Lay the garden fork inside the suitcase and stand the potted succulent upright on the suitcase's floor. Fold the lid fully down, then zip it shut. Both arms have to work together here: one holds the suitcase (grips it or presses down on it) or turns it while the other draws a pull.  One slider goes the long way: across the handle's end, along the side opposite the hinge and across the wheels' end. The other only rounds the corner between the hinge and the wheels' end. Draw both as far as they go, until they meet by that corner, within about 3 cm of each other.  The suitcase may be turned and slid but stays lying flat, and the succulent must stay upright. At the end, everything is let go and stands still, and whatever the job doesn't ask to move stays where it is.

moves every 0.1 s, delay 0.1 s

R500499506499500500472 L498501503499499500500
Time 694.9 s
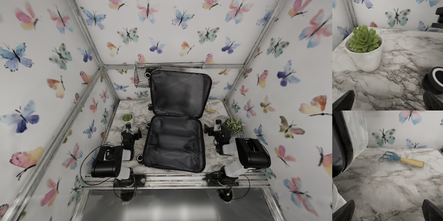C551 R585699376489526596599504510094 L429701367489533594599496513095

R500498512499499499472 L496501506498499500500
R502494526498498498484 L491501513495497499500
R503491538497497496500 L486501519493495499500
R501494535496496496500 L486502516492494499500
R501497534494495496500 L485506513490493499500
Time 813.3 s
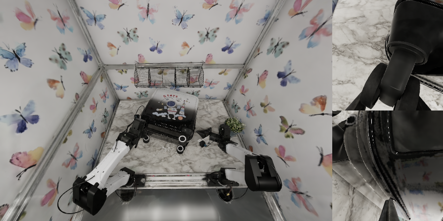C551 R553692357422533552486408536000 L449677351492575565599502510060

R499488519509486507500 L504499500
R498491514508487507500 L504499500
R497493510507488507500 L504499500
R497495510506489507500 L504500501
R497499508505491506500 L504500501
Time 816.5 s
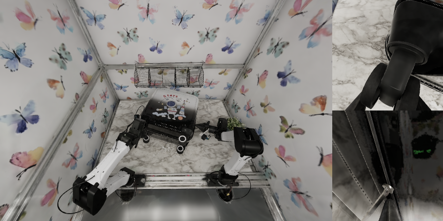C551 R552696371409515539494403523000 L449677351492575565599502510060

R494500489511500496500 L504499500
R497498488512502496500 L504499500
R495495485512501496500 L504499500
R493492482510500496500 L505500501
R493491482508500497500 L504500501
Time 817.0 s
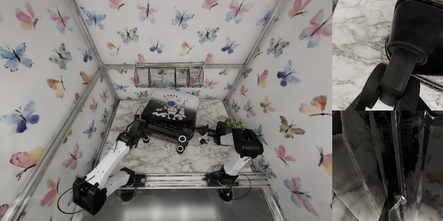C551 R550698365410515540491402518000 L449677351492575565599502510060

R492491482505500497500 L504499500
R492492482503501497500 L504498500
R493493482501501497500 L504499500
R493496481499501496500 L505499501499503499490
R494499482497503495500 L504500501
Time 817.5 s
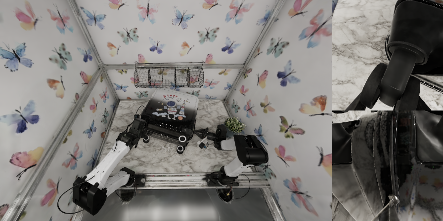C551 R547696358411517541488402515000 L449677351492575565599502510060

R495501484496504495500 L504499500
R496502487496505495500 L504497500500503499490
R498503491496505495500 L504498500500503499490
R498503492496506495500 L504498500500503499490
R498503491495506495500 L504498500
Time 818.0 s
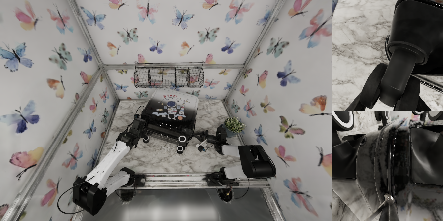C551 R546695352414523545484403518000 L449677351492575565599502510060

R498503492496505495500 L504499500500503499490
R498503492496504496500 L504499500
R498504493496503495500 L504499500500503499490
R499504494496501497500 L504499501
R499504495497500498500 L505500501499503499490
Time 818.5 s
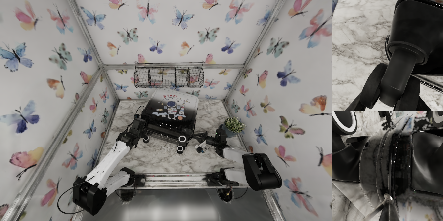C551 R545695350418529549480405522000 L449677351492575565599502510060

R499503496 L505500501499503499490
R499502497 L504499500
R499501498 L504498500500503499490
R500501498 L504498500500503499490
L504499500500503499490
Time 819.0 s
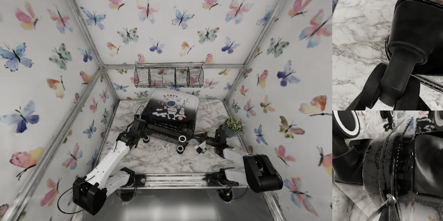C551 R545696349418530548479405524000 L449677351492575565599502510060

L505498500500503499490
L504499500500503499490
L504499500
L505499500500503499490
L505500501499503499490
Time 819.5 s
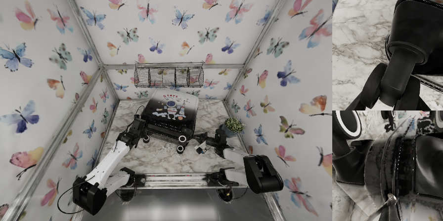C551 R545696349418531548478405524000 L449677351492575565599502510060

L504500501
R499499498500502498500 L504499500
R499500495499503496500 L504498500500503499490
R498500492499506495500 L504498500500503499490
R498502492498509494500 L504498500500503499490
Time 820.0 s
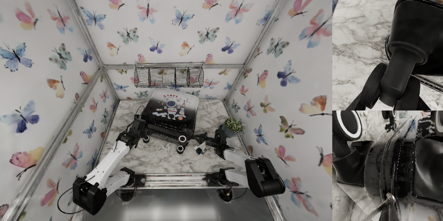C551 R544695347419532550476406522000 L449677351492575565599502510060

R498505492496510494500 L504499500500503499490
R499506493495512494500 L504499500500503499490
R500506495494513494500 L505499500499503499490
R500507495494513494500 L505499501499503499490
R501508497494514495500 L504499501500503499490
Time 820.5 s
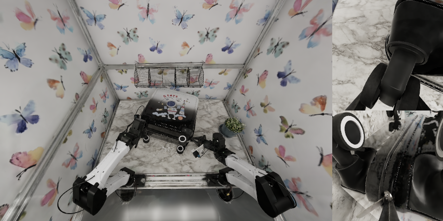C551 R541694342427539556470408524000 L449677351492575565599502510060

R502508498494514495500 L504498500500503499490
R502508498495514496500 L504498500500503499490
R501507498496514496500 L505499500500503499490
R501505499497515497500 L505499500500503499490
R501504501499515498500 L504499500500503499490
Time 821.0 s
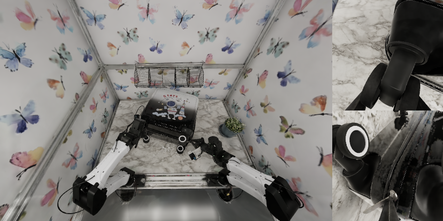C551 R539695339435544561467410529000 L449677351492575565599502510060

R501502502501515499500 L504499500
R501501503502514500500 L505499501500503499490
R500498504504514501500 L505500500499503499490
R499494506506514502500 L505500501499503499490
R500491509506513503500 L504499500
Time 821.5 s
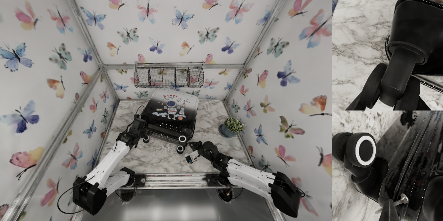C551 R536698335443547568464412531000 L449677351492575565599502510060

R500489511507513504500 L504498500500503499490
R500488511508514505500 L504498500500503499490
R499487511508512505500 L504498500500503499490
R499485511509512506500 L504499500500503499490
R499484511509512507500 L504499500500503499490
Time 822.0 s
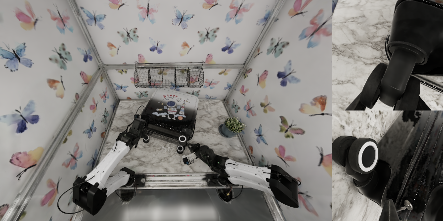C551 R535700334449546573463412530000 L449677351492575565599502510060

R499484511508510507500 L504499500499503499490
R500483511506508508500 L505500501499503499490
R501483511505507508500 L504499500499503499490
R500483511505506508500 L504498500500503500490
R500483510505506508500 L504498500500503500490
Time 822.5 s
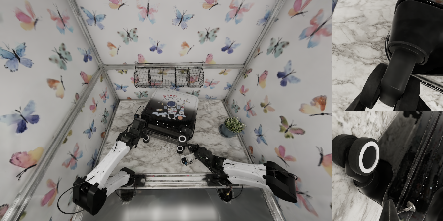C551 R534700334453544576463412529000 L449677351492575565599501511060

R500483510505506507500 L504499500500503500490
R500483510504505507500 L504499500500503500490
R498485508504504506500 L503499500500503500490
R497486506503502506500 L503500499499504501490
R496488505503501505500 L503500499499504501490
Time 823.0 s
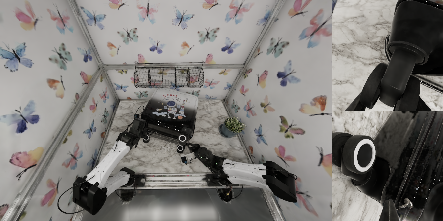C551 R535699336455542579467410529000 L450678351493575566599500512060

R496489503503501504500 L503500499499504501490
R497491503502500503500 L503500498499504501490
R498493502 L503500498499504502490
R498495501 L502500498499504502490
L502500498499504502490
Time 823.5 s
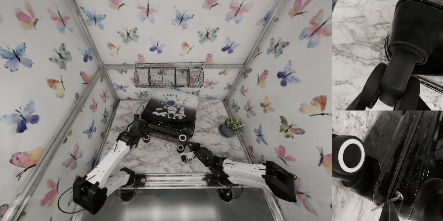C551 R534695338454536581473407525000 L450678352493575566599499512060

R500507497498498497500 L502500498499504502490
R501510496497498496500 L502500498499504502490
R501510496497498496500 L502500498499504502490
R501510496497498496500 L502500498499504502490
R501509497497499497500 L502500498499504502490
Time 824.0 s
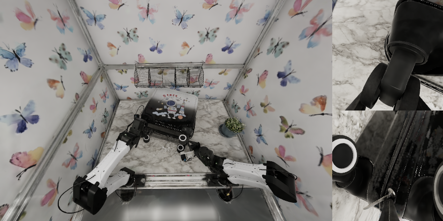C551 R534694338454535581473407525000 L450678352493575566599499512060

R501507497498499497500 L502500498499504502490
R500505498 L502500498499504502490
R500503499 L502500498499504502490
L502500498499504502490
L502500498499504502490
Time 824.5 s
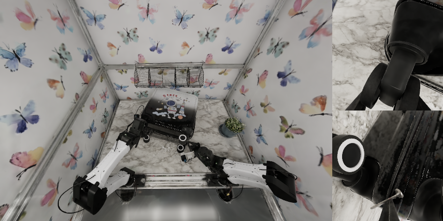C551 R534696337454538580471408527000 L450678352493575566599499512060

L502500498499504502490
R499500503 L502500498499504502490
R497500505 L502500498499504501490
R495499505502502501500 L502500498499504501490
R493495504505503502500 L502500498499503501490
R491492503507505505500 L502500498
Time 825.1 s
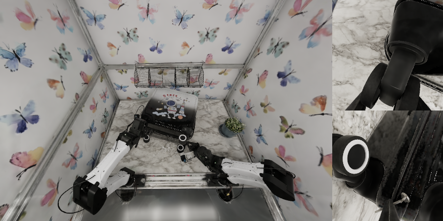C551 R534698338455541580468409528000 L450677352493575566599500511059

R489490502509507507500 L502500498
R488489502509509510500 L502500498
R488488503509511512500 L502500499
R488486504508513515500 L502500499
R488484505507515518500
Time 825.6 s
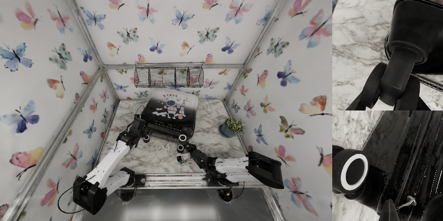C551 R529700337461534586471407524000 L450677352492575566599501510059

R487482507507516520500
R488481508506518522500
R488481509505516524500
R489481508504513526500
R489484508504513526500
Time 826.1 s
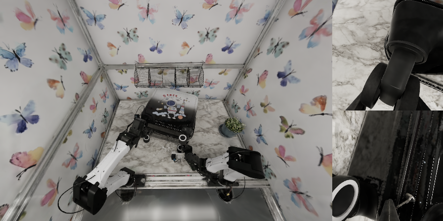C551 R524699339469525592488403523000 L450677352492575566599501510059

R488487506503512525500
R486487506503512522500
R489487505502510519500
R492488504502509516500
R494490503502507514500
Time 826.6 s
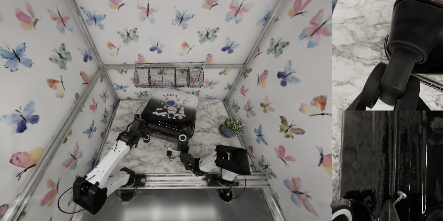C551 R518698341476518596511403521000 L450677352493575566600501510059

R494493503502506511500
R494494503501505510500
R494494503501504508500
R496495503501504507500
R498495502501503505500
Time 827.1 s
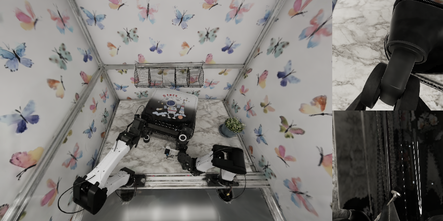C551 R515697341479516596519404520000 L450677352493575566600501510059

R499496501501503505500
R500496501501502504500
R500496501501502504500
R500496501501502504500
R500496501501502503500
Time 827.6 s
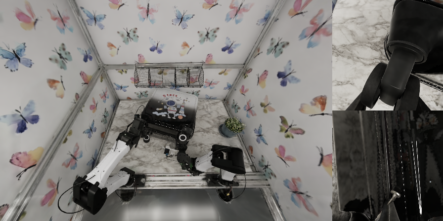C551 R515697342479515597520404520000 L450677352493575566600501510059

R500496501501502503500
R501496501501501503500
R501496501
R501496501
R500496501
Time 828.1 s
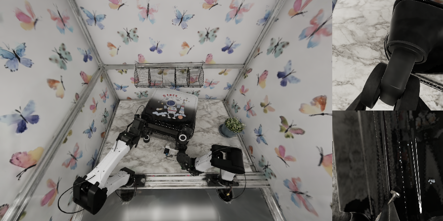C551 R515697342480515597521404519000 L450677352493575566600501510059

R500496501
R494496502501501503500
R488496504501501504500
R478496507500500504500
R471496509500499503500
R467496509499497502500
R466497509499496500500
